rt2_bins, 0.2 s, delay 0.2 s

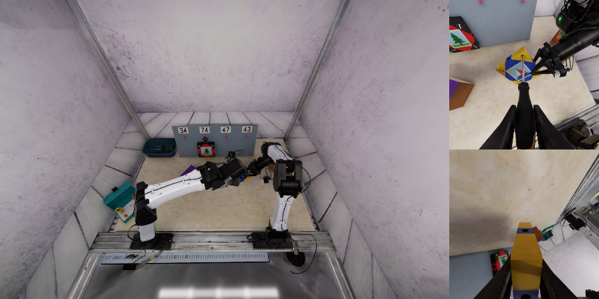R 336 -196 124, -15 72 -68, -82 29 49, 30. L 246 -109 254, 57 -30 -76, -28 -95 16, 25. Camera -142 -67 893, 66 0 -75, 0 -100 0

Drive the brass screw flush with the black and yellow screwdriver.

0 128 128 128 128 128 128 255 127 128 127 128 128 128 255
